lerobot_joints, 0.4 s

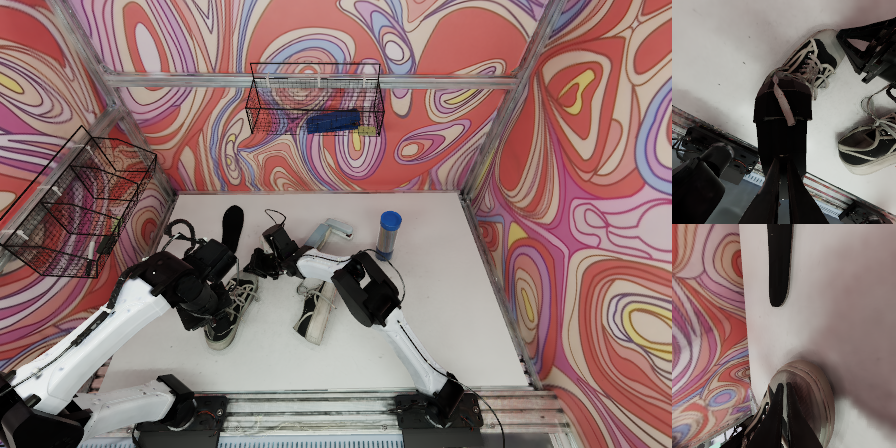R joints 45 143 106 -1 -30 61, 378 210 43, 11 83 -54, 6 -55 -84, 2. L joints -33 68 66 -82 -9 -66, 176 222 181, 16 7 -98, 56 -83 3, 7. Camera -118 -57 873, 63 -1 -78, -1 -100 0
{"right_j1.pos": 45.5, "right_j2.pos": 143.4, "right_j3.pos": 106.0, "right_j4.pos": -1.0, "right_j5.pos": -30.1, "right_j6.pos": 60.7, "right_grip.pos": 2, "left_j1.pos": -32.9, "left_j2.pos": 68.4, "left_j3.pos": 66.0, "left_j4.pos": -81.9, "left_j5.pos": -8.9, "left_j6.pos": -66.1, "left_grip.pos": 7}

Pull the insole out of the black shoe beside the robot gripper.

{"right_j1.pos": 45.6, "right_j2.pos": 144.3, "right_j3.pos": 105.3, "right_j4.pos": -5.2, "right_j5.pos": -29.6, "right_j6.pos": 60.6, "right_grip.pos": 3, "left_j1.pos": -33.6, "left_j2.pos": 72.8, "left_j3.pos": 67.1, "left_j4.pos": -83.6, "left_j5.pos": -14.8, "left_j6.pos": -85.6, "left_grip.pos": 0}
